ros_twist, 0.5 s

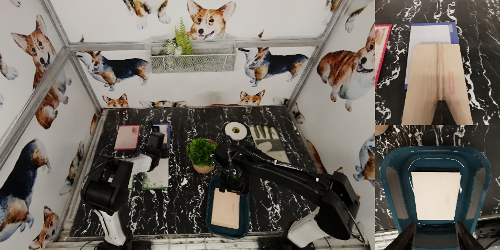R 182 -106 121, -1 0 -100, -19 -98 0, 54. L 438 201 55, 72 0 -69, -1 -100 -1, 2. Camera -121 66 894, 64 -1 -77, -2 -100 -1

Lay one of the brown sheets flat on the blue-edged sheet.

right_twist: {linear: {x: 0.001, y: 0.002, z: -0.001}, angular: {x: 0.00, y: 0.00, z: -0.01}}
right_gripper: {position: 0.053}
left_twist: {linear: {x: 0.001, y: 0.001, z: 0.000}, angular: {x: -0.01, y: 0.00, z: 0.01}}
left_gripper: {position: 0.000}
